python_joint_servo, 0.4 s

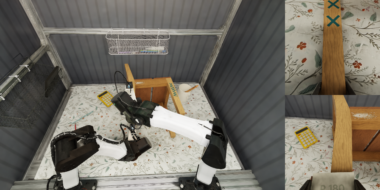R joints 60 101 94 -36 43 33, 330 40 277, 85 12 -51, 14 -99 0, 54. L joints -66 107 47 -5 -45 -56, 252 29 21, 77 1 -64, 1 -100 0, 28. Camera -121 -5 805, 68 -3 -73, -2 -100 2
right.servo_j([1.056, 1.766, 1.640, -0.629, 0.758, 0.573])
right.gripper.move(0.054)
left.servo_j([-1.153, 1.866, 0.823, -0.087, -0.792, -0.979])
left.gripper.move(0.028)

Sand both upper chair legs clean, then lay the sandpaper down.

right.servo_j([0.915, 1.887, 1.751, -0.624, 0.655, 0.478])
right.gripper.move(0.050)
left.gripper.move(0.019)
